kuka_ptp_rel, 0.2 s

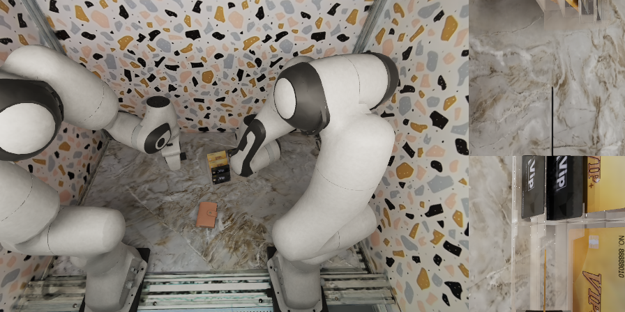R joints 16 11 3 -155 -12 174 -30, 400 -148 104, 14 4 -99, 95 27 15, 1. L joints -1 -6 -23 -157 2 155 94, 378 145 179, 8 2 -100, -96 -26 -8, 1. Camera -208 -72 868, 65 -3 -76, -2 -100 2

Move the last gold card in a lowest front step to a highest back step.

R: PTP_REL {A1 -2.26, A2 -1.32, A3 0.79, A4 0.83, A5 3.17, A6 -2.29, A7 -4.60}
R: GRIP(0.0)
L: PTP_REL {A1 -0.92, A2 1.79, A3 -1.13, A4 2.00, A5 2.01, A6 -0.43, A7 -3.82}
L: GRIP(0.0)
